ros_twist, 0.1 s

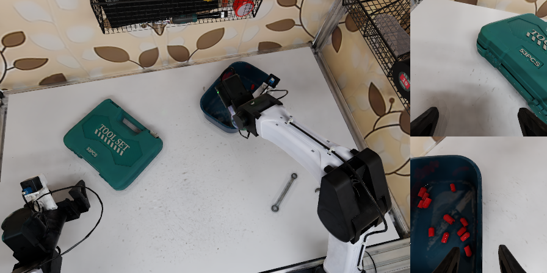R 479 -235 84, 46 -43 -77, -74 -66 -8, 46. L 361 332 53, 85 -5 -53, 4 -99 16, 94. Camera 136 -1 774, 39 -9 -92, -21 -98 1

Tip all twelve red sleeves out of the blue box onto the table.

right_twist: {linear: {x: 0.005, y: -0.005, z: -0.053}, angular: {x: 0.00, y: 0.00, z: 0.00}}
right_gripper: {position: 0.041}
left_twist: {linear: {x: 0.000, y: 0.000, z: 0.000}, angular: {x: 0.00, y: 0.00, z: 0.00}}
left_gripper: {position: 0.094}
